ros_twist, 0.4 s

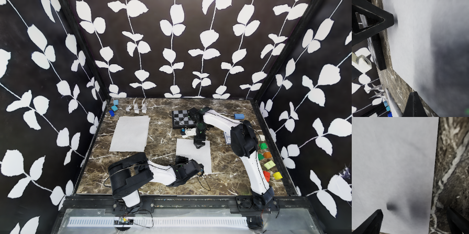R 347 -48 20, -14 2 -99, 98 -14 -14, 87. L 229 60 39, 79 -9 -60, -59 8 -80, 0. Camera -134 115 885, 62 -2 -79, -2 -100 2

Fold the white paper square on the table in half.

right_twist: {linear: {x: -0.001, y: 0.000, z: 0.001}, angular: {x: 0.00, y: 0.00, z: 0.01}}
right_gripper: {position: 0.087}
left_twist: {linear: {x: -0.001, y: 0.000, z: -0.038}, angular: {x: 0.00, y: -0.01, z: -0.02}}
left_gripper: {position: 0.000}
